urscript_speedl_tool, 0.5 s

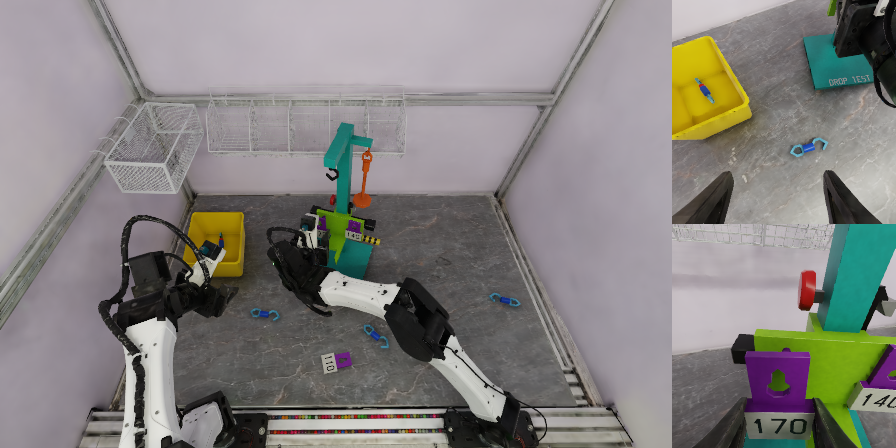R -41 712 555, 29 13 95, 96 -5 -29, 46. L -265 674 367, 29 70 65, 90 2 -43, 69. Camera 877, 1 77 63, 100 -1 0

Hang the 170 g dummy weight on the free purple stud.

speedl(in_tool([0.000, -0.001, 0.000, 0.00, 0.01, 0.00]), a=5) # right
rq_move(159) # right
speedl(in_tool([0.000, 0.000, 0.000, 0.00, 0.00, 0.00]), a=5) # left
rq_move(64) # left
